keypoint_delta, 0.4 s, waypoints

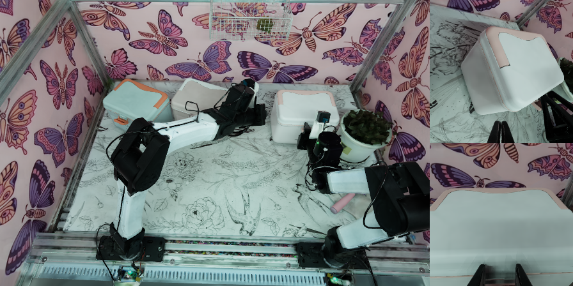R 326 698 544, 9 20 98, 100 -1 -9, 30. L 165 660 568, 70 48 52, 71 -58 -41, 0. Camera 842, -1 83 56, 100 1 0

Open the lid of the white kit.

R500500500529500497470500502 L515508503505505489505506488
